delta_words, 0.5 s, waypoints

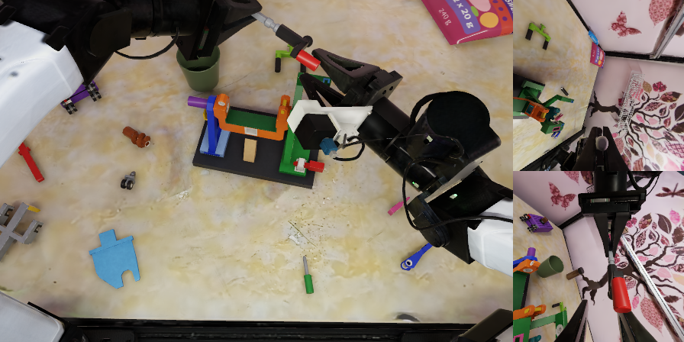R 73 438 334, -68 -3 73, 36 -88 30, 35. L -13 404 401, 78 45 43, 38 -89 25, 7. Camera 712, -1 91 41, 100 1 0

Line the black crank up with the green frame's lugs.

R left 6 up 21 away 1 tipaway 3 tipleft 2 open 1 L close 7
